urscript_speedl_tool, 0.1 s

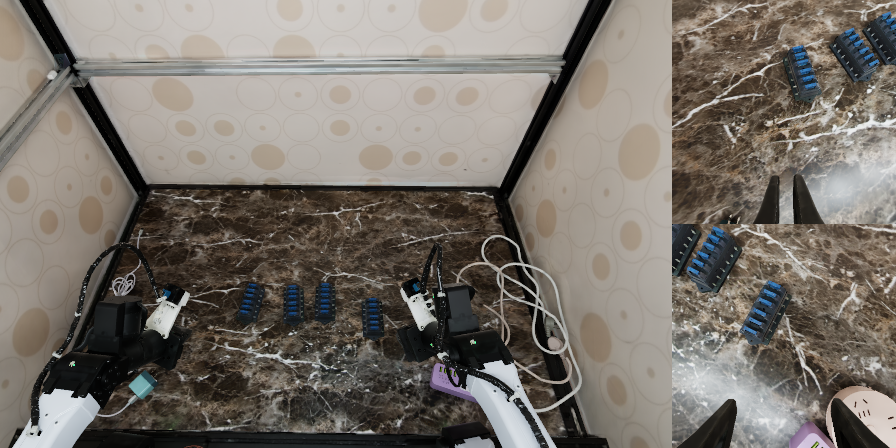R 160 799 339, -25 84 49, 90 2 43, 70. L -323 779 326, 26 78 58, 92 -1 -40, 10. Camera 929, -1 79 62, 100 1 0

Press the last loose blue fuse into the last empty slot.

speedl(in_tool([0.001, 0.003, 0.004, -0.02, -0.05, 0.00]), a=5) # right
rq_move(64) # right
speedl(in_tool([0.000, 0.000, 0.000, 0.00, -0.01, -0.03]), a=5) # left
rq_move(230) # left
